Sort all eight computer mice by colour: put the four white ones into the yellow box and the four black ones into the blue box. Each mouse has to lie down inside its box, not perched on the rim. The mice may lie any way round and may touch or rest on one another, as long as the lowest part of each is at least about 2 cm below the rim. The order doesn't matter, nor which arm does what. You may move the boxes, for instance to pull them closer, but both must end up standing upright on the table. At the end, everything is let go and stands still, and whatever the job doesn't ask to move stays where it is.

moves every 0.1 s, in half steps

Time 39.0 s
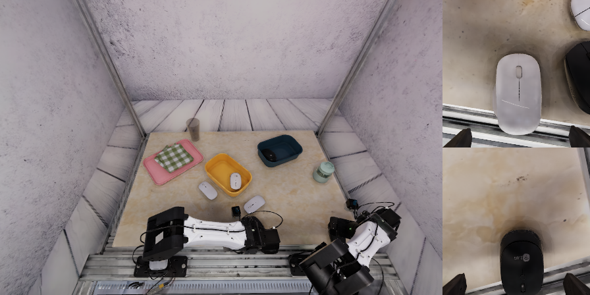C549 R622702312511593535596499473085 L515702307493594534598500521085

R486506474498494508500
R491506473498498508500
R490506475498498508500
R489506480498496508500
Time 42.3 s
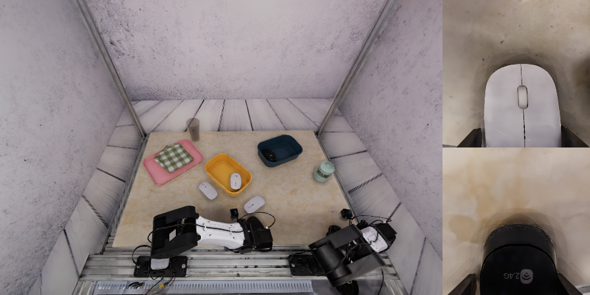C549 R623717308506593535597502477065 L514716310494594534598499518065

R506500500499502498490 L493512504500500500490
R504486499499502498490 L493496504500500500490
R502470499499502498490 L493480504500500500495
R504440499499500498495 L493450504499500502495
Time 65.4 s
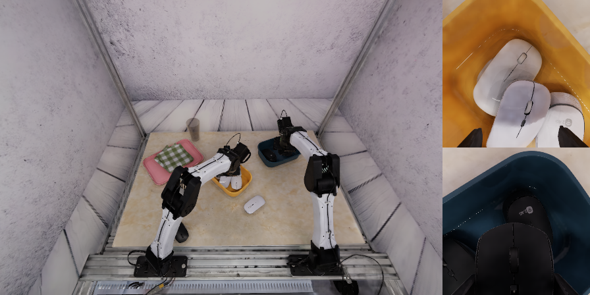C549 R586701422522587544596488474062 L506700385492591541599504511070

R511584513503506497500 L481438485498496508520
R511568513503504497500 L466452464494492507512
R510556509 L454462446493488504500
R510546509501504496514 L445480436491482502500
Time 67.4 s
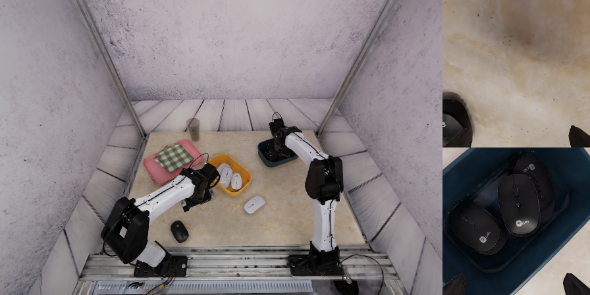C549 R576693407525589538592490462085 L471697341491598515589501546085

R464504426501528502500 L447526428485480494500
R462506426501528502500 L449526426485480494500
R463506422499528502500 L453524429485482496500
R464508424499530502500 L459522437486484496500
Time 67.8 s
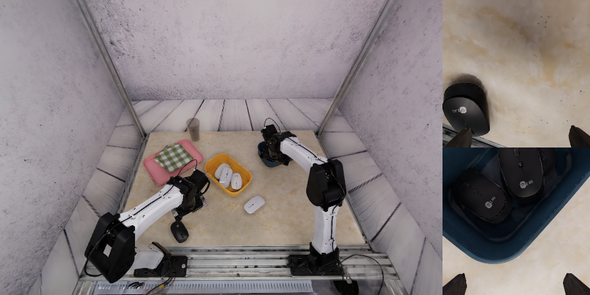C549 R567693396526590534588492453085 L464698332495599511585499553085

R467508423500530500500 L463522445486486496500
R468510419498530499500 L468522450486488498500
R468510417498528499500 L471522453488488499500
R468510417498528499500 L473522455487490501500
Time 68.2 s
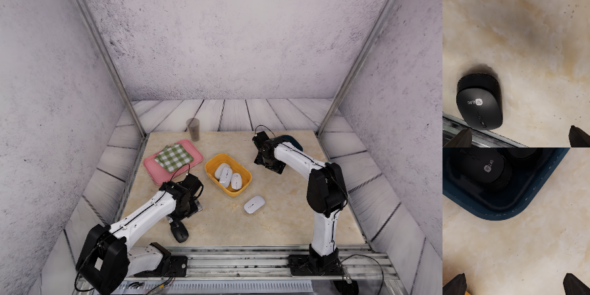C549 R559694385527591531583495444085 L460700327497600508582498557085

R470510418498528499500 L473520455487490501500
R470510418498530499500 L472518457487490501500
R472510418498530499500 L472520457488490499500
R473510416499530498500 L473520455488490499500
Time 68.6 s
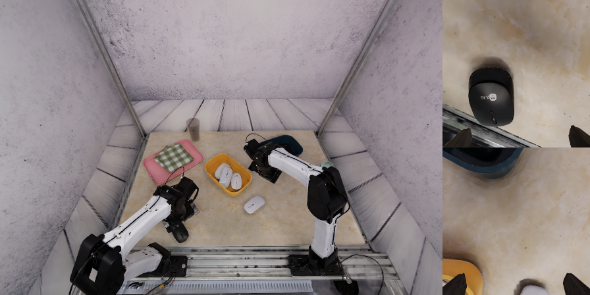C549 R552694375527592528578496437085 L457700324498600507579497561085

R473510414499528498500 L473520455487492501500
R473512414498528499500 L475520456487494501500
R474512412498528499500 L475520456485494500500
R473512414498528499500 L479520461487496501500
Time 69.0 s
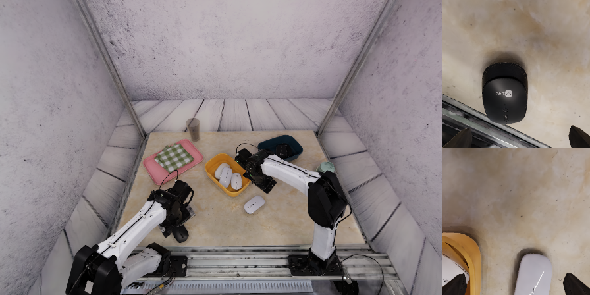C549 R543694362528593525570499429085 L453701320500600505576497565085

R471512414496528499500 L485518469489498501500
R487512434496524499500 L492516475489500503500
R493514440497522497500 L493516480489500503500
R497516443495520497500 L493514481491500504500
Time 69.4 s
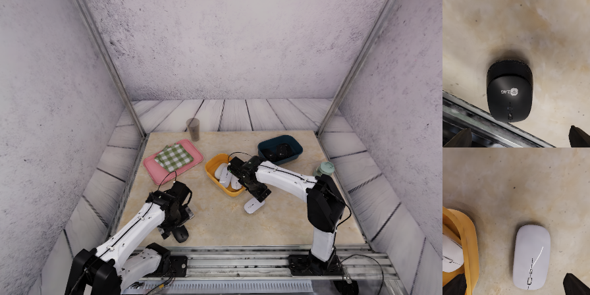C549 R537695354527593523563501423085 L453701318501600504576497565085

R497516443495518497500 L493514481491500504500
R499516450495514495500 L492514483491500504500
R508524461496512493500 L495510488493500502500
R516528471496510493500 L498506493
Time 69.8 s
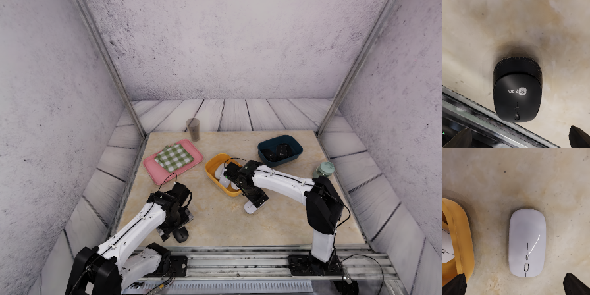C549 R534696349527594522559502420085 L452703316499600501576500565085

R517532476496506493500
R511530480498504493500
R507530483497504495500
R506528485497504495500
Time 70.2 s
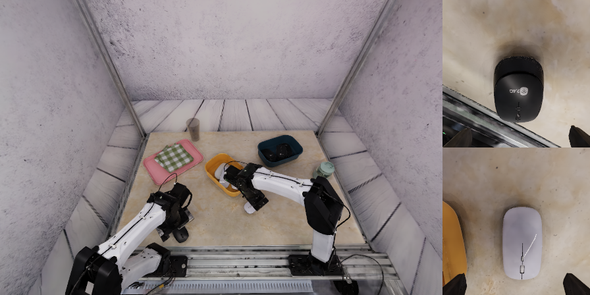C549 R535699347528594520557501418085 L452703316499600500576501565085

R509532484498502493500
R511532482498502493500
R510528484496502493500
R512522487496502493500
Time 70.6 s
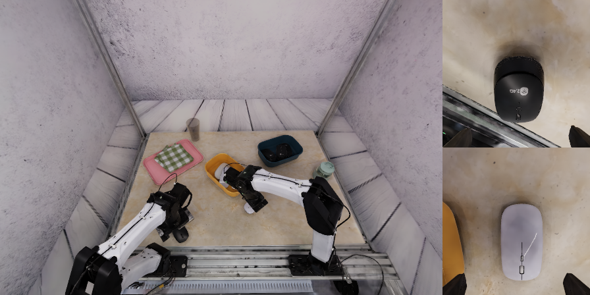C549 R534701346527594520557502418085 L452703316499600500576501565085

R511518489496502493500
R513518489496500491500
R513518489496500491500
R513518489496500491500
R510516492498500493500
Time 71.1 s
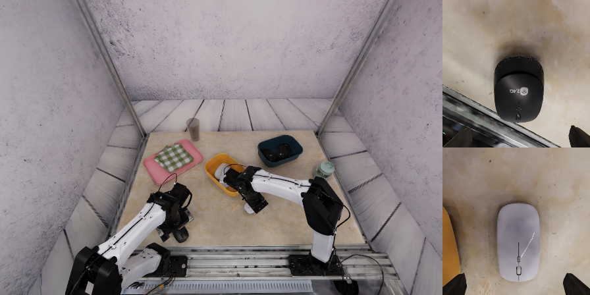C549 R535702345528594519556500417085 L452703316499600500576500565085

R509512496498500493500
R506508500
R504504501
hold
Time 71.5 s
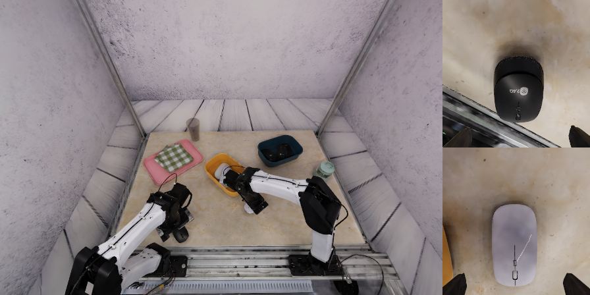C549 R536703345530594518556498417085 L452703316499600500576500565085

R502496501
hold
hold
R503518503500498500500 L497520505500504500500
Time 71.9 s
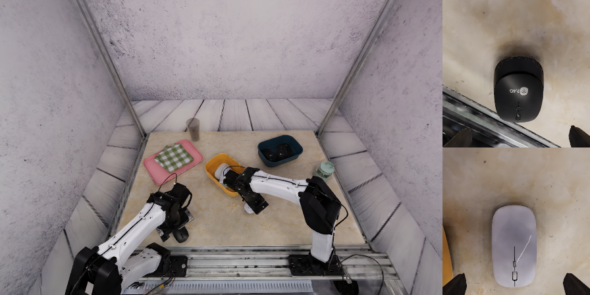C549 R536703345531593519556498417085 L452703316499600500576501565085

R507540506500496500500 L492542506500510500500
R510562509 L494556509500510500500
R510574515 L502556515502508499500
R505564520503496505500 L509546521507506498500
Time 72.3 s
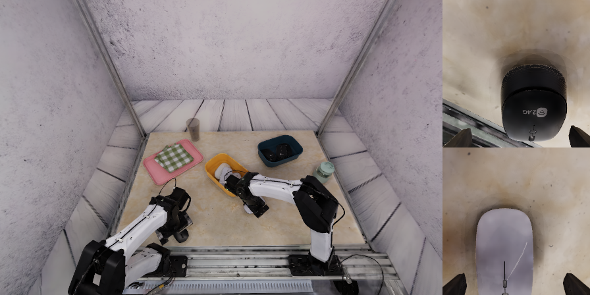C549 R538710344533593517557495418085 L450711314498600496578504563085

R502552523505496505500 L510542523509504496500
R496534522504496507495 L508532523509504496495
R495526519505496505495 L509524521509502496495
R496516515503496505490 L509512521507502498490
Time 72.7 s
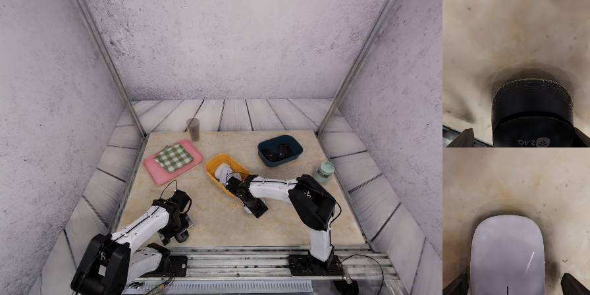C549 R539717345531593519557497418080 L450716315498600498579502562079

R499512512501498502490 L508506517507502498490
R499508510501498502490 L505504514504502499490
R500506508501498502490 L505502512502502499490
R500504508501498502490 L504502509502502499490
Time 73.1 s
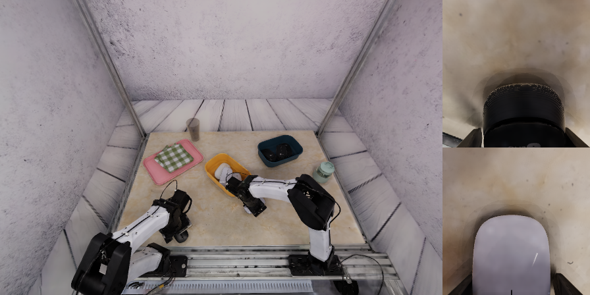C549 R538718346531593519557498418065 L451717316499600499579501562065

R502504507499498502490 L504502507502500499490
R503488505499498502490 L502486507502500499490
R501470502500498500490 L503470505502500499490
R500440500500498500490 L503440505502500499495
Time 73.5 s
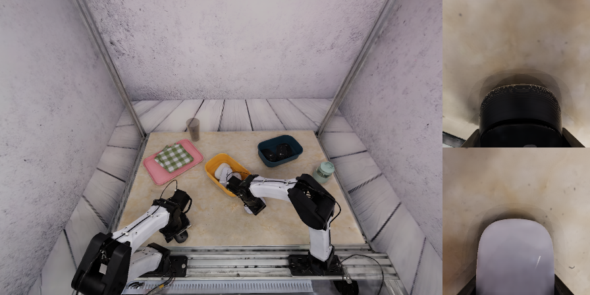C549 R539718346531593519558497418055 L451716316499600500579501561061

R498410501499498502495 L502412507502500499495
R493416504503498503495 L501428502500500500495
R495434503503500505495 L496458491496500501505
R501460496501500502505 L493486480491500504500
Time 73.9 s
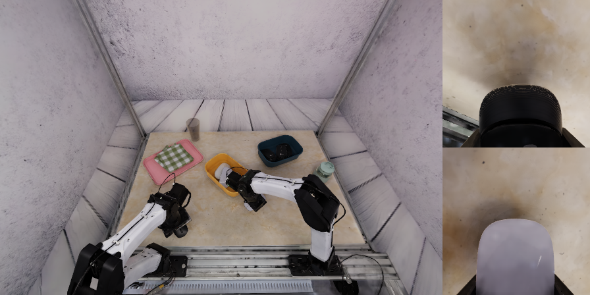C549 R538710347531593519558498419055 L452707318500600502579498562061

R503474495 L494492484493500502500
R499474498 L498492493
R496474499 L499492498
R496476501 L500492500
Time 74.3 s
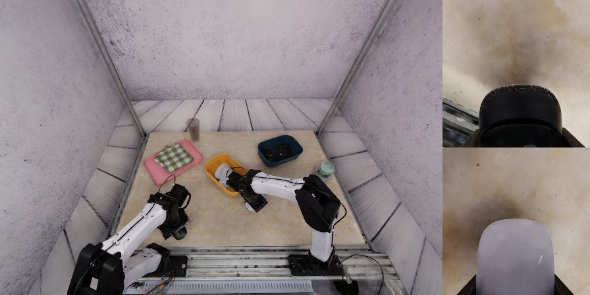C549 R539709346531593518558496419055 L451707316499600499579501562061

R493480502 L501492502
R495488503 L503494505
R498496501 L501496504
hold
